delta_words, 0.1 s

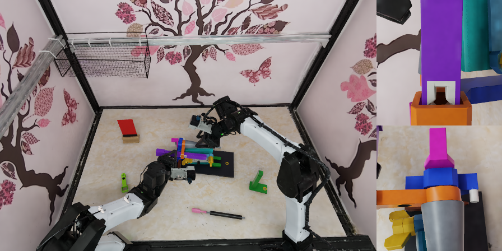R 43 719 513, -69 72 6, 13 4 99, 44. L -61 738 455, 33 25 91, -7 97 -24, 18. Camera 894, 0 77 64, 100 0 0

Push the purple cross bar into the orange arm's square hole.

R right 0 close 1 L left 1 up 1 tipaway 0 open 13
